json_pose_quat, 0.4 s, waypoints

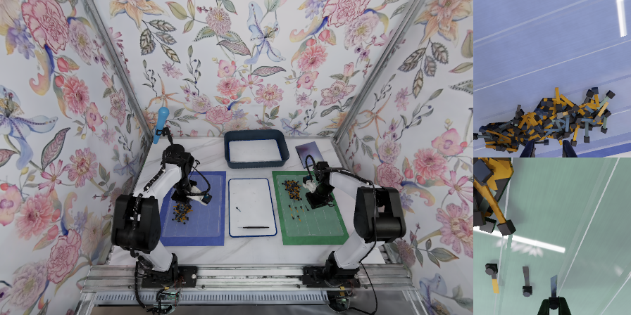R 279 -301 31, -3 0 -100, 29 -96 -1, 6. L 278 266 91, 0 0 -100, -94 33 0, 21. Camera -138 65 873, 64 -1 -76, 0 -100 1
{"right": {"position": [0.279, -0.301, 0.031], "rotation": [0.001, -0.989, -0.144, 0.015], "gripper": 0.006}, "left": {"position": [0.278, 0.266, 0.091], "rotation": [0.001, 0.579, -0.815, 0.002], "gripper": 0.021}}

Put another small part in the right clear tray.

{"right": {"position": [0.283, -0.305, 0.024], "rotation": [-0.001, -0.991, -0.133, 0.015], "gripper": 0.001}, "left": {"rotation": [0.001, 0.580, -0.814, 0.002]}}
